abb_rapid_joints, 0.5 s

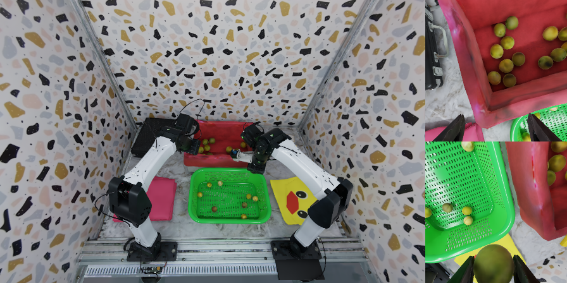R joints 34 97 99 -82 7 -35, 288 -134 221, 18 -3 -98, 92 -33 18, 40. L joints -21 99 95 -56 -3 -3, 402 157 223, 49 -14 -86, -29 -96 -1, 69. Camera -121 69 891, 64 -2 -77, -1 -100 2
T_ROB_R: MoveAbsJ [34.4,97.3,98.9,-81.9,6.9,-34.6], vmax, fine, tool0;
T_ROB_R: g_MoveTo 40.3;
T_ROB_L: MoveAbsJ [-21.3,99.0,94.7,-56.0,-2.9,-3.3], vmax, fine, tool0;
T_ROB_L: g_MoveTo 69.2;

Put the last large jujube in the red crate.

T_ROB_R: MoveAbsJ [28.8,103.7,106.9,-73.0,1.7,-24.9], vmax, fine, tool0;
T_ROB_R: g_MoveTo 35.9;
T_ROB_L: MoveAbsJ [-14.9,81.8,75.5,-48.4,-5.2,-5.7], vmax, fine, tool0;
T_ROB_L: g_MoveTo 70.5;
